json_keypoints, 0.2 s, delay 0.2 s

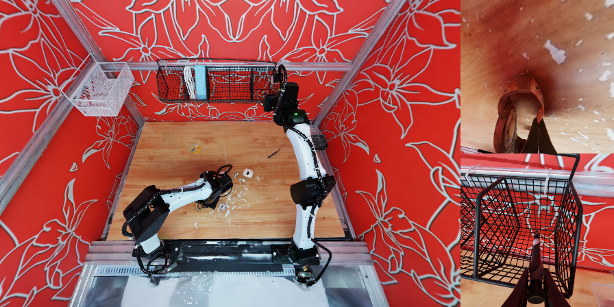R 618 -175 332, 90 20 -38, 21 -98 0, 16. L 207 114 21, 2 27 -96, -33 -91 -26, 4. Camera -3 -15 850, 51 1 -86, 4 -100 1
{"right": {"points": [509.8, -198.1, 377.9, 614.6, -157.0, 332.4, 622.2, -192.5, 332.4]}, "left": {"points": [204.4, 81.9, 136.3, 203.3, 103.6, 17.7, 210.9, 125.0, 23.8]}}

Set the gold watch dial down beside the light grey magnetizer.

{"right": {"points": [497.7, -196.5, 387.1, 607.1, -164.1, 348.6, 611.1, -183.7, 348.7]}, "left": {"points": [204.6, 79.3, 173.5, 203.8, 99.9, 54.9, 210.2, 118.2, 59.7]}}
